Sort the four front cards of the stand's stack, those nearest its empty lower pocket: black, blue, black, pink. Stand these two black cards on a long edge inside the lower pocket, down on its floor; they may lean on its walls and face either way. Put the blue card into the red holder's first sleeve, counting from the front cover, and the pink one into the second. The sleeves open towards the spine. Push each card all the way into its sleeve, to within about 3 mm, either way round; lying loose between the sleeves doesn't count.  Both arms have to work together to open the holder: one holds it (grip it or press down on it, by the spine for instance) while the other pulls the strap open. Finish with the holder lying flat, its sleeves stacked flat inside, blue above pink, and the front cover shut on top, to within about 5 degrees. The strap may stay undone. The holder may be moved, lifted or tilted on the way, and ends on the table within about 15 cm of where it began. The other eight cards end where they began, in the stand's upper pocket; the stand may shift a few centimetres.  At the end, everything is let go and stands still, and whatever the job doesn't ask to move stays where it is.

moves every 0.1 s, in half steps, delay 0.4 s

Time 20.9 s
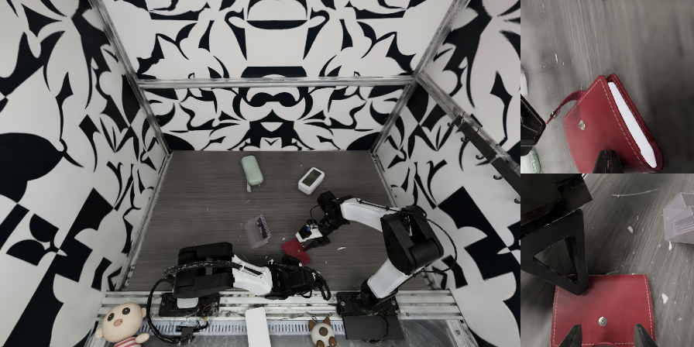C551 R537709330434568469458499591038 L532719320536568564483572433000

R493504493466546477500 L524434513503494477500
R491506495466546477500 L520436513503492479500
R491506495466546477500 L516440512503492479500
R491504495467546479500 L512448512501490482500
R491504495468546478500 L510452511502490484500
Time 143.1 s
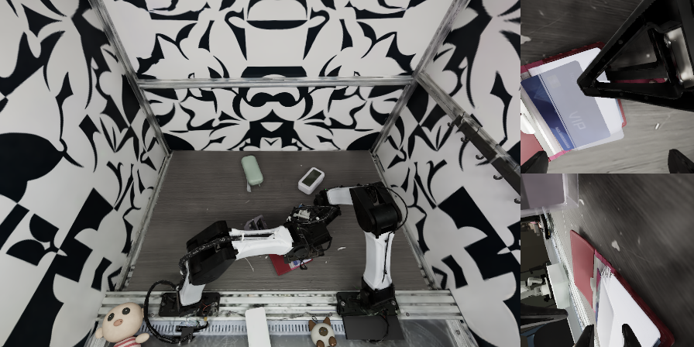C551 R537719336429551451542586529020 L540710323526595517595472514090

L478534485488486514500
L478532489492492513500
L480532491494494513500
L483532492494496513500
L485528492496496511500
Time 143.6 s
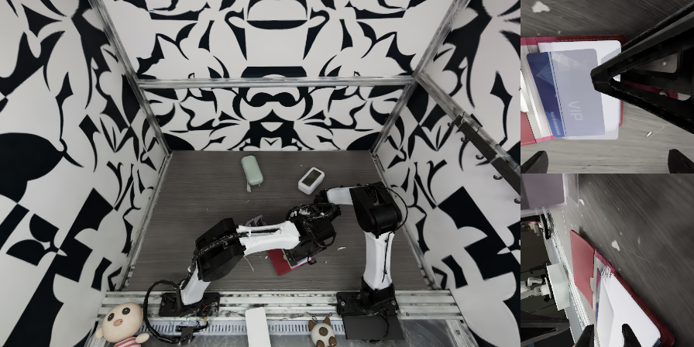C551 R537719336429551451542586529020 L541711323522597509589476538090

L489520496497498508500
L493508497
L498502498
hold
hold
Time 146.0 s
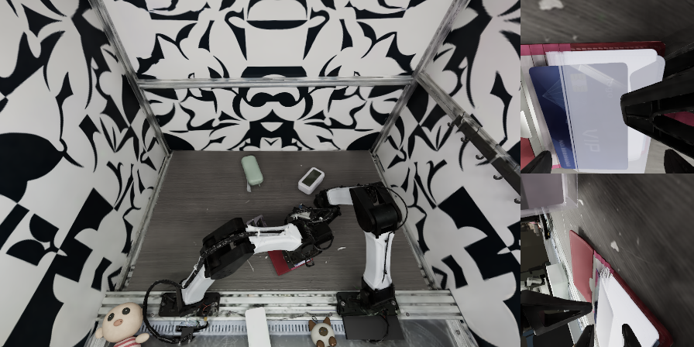C551 R537719336429551451542586529020 L539720322515599507591483539084

L500502500
L502500498
hold
hold
hold
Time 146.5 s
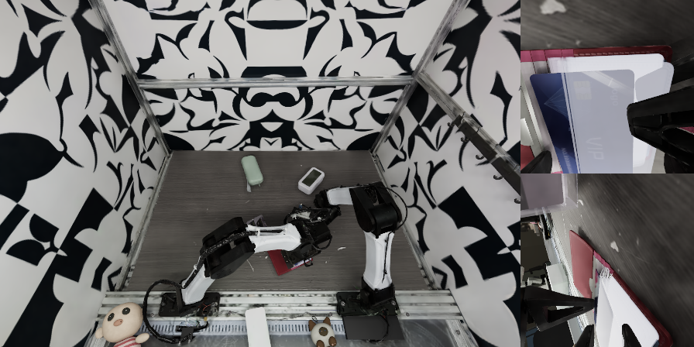C551 R537719336429551451542586529020 L538721323516599506591483538084

L504502501500500500495
L508502503500500500495
L508502503500500500495
L508498503502500500495
L509498505502500498495
L511496504502500498495
L511496504502500498495
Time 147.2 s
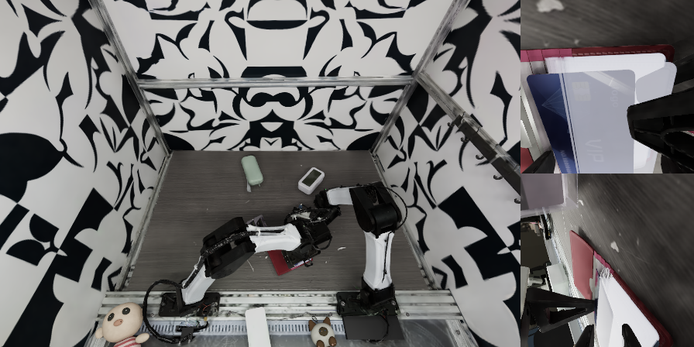C551 R537719336429550451542586529020 L538722323515599506591484538079

L511496504502500498495
L511496504502500498495
L511496504502500498495
L513494504501500496495
L511494504501500496495
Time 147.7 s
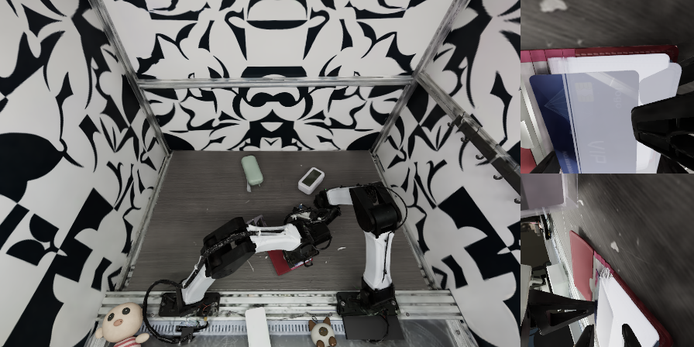C551 R537719336429550451542586529020 L538722322515599505591484538070

L508494503501500496495
L507494503501500496495
L504496501502500498495
L502496502502500498495
L502496502502500500495
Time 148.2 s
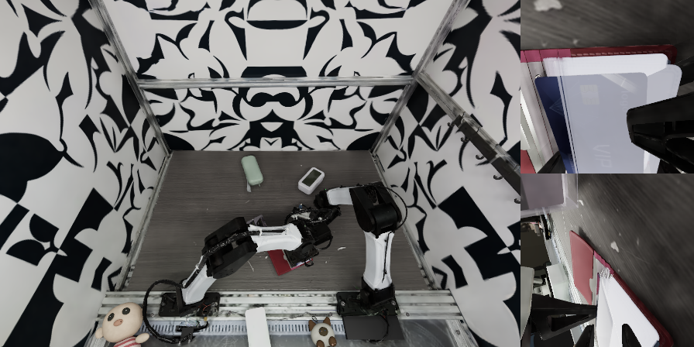C551 R537719336429550451542586529020 L539722323515599505591485538062

L502496502502500500495
L500496500502500500495
L500496500500500500508
hold
hold
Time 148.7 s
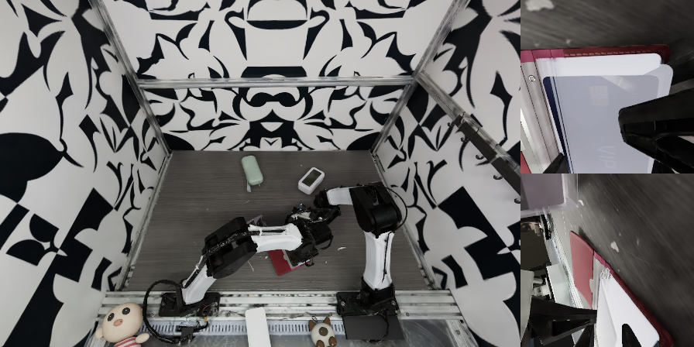C551 R537719336429550451542586529020 L539722323516599506591483538056

hold
hold
hold
hold
hold
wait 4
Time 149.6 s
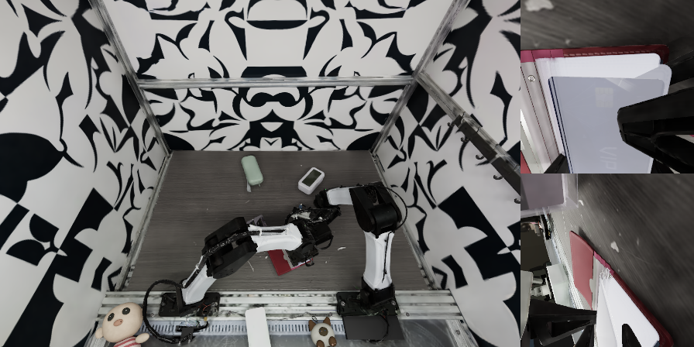C551 R537719336429550451542586529020 L539722323516599506591484538055

L500498502502500500514
L500498500502500500511
L498500500500500500505
L492504497
L492504497
L491504495
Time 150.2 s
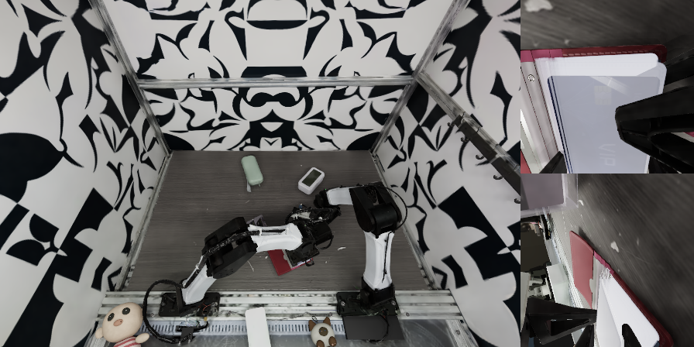C551 R537719336429550451542586529020 L540722323516599506591483538063

L489486494
L487466492
L483448492
L485434492
L465438485502500490500
L442452474506502483500
R493482497507500491500 L421464473509502478460
R487464494513500482500 L427466483510504472460
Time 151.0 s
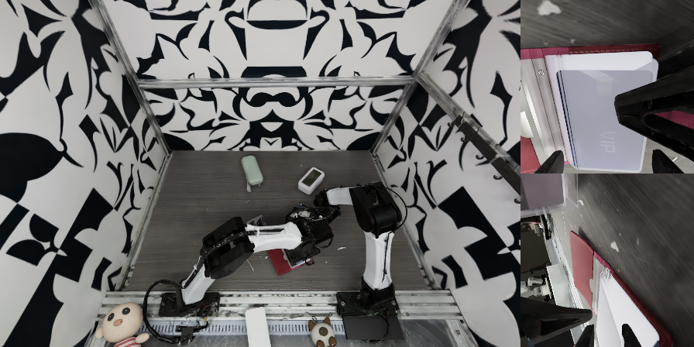C551 R537719336429550451542586529020 L539718323516599506591483538066

R474450488519506475506 L445460508513504468460
R466440487520512473506 L451454527513504466473
R456438490521522475508 L456460543513504464485
R453444495519528475505 L452470546511506466500
R447456494517532477500 L448484544511510468500
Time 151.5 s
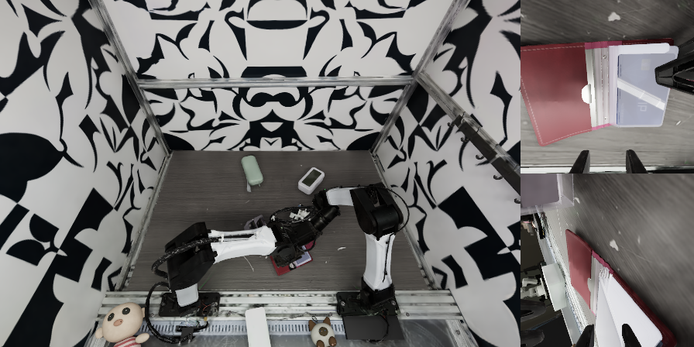C551 R536719335433556451546583532021 L525708318526596510589472536021

R443464494515534480500 L448490544511512468500
R439472495514530484500 L448494542513514466500
R437476495512526488500 L450494542515516463500
R446450518511524490508 L459494536515516465500
R459422538511522492508 L467492533515518465500
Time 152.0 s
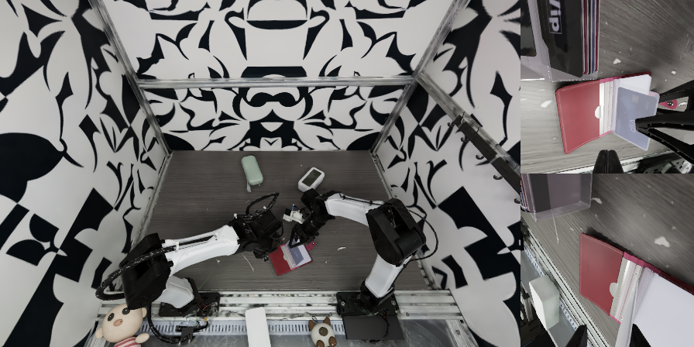C551 R529712330444575464564566539030 L511701327544588519580452535000

R467404551512520496505 L479490525514518470500
R467420562510516497500 L481494523514518472500
R471448561505514491500 L481498521514518472500
R469470563502512490500 L479502521512516474500
R476480546501510494500 L488498514511516478500
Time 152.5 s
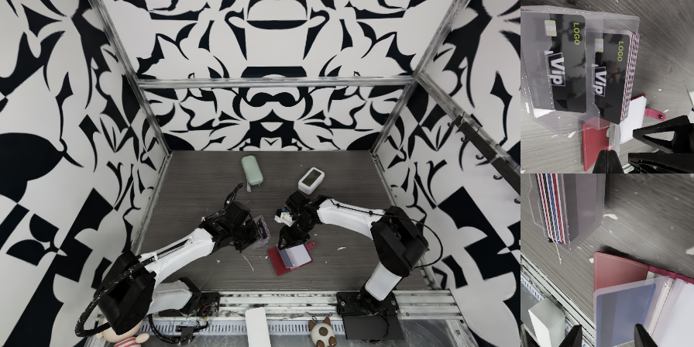C551 R519708330452584474576554536038 L496702336558578524571437532000

R481478537499508496500 L498498510511516478500
R481474533500508498500 L499504508511514480500
R475472538502506500500 L495512507508512483500
R479474533502506502500 L497510507508512485500
R484476527 L501506506508510487500
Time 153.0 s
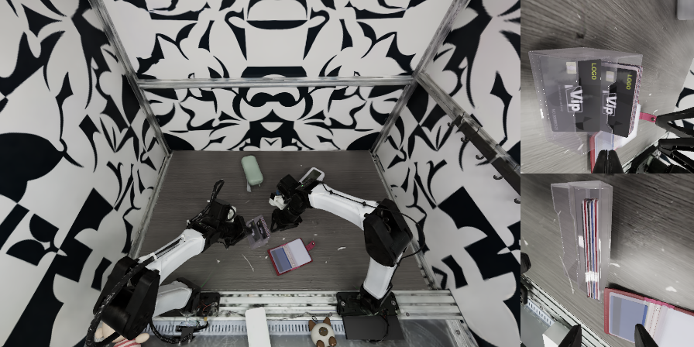C551 R514702343457589482582546533039 L490703342567569527564428527000

R485476520500506502500 L503504504506510487500
R485476518 L500504502506510487500
R483474519501504504500 L500506502504508489500
R483474519501504504500 L500508500504508489500
R483474519501504506500 L500506500504508489500
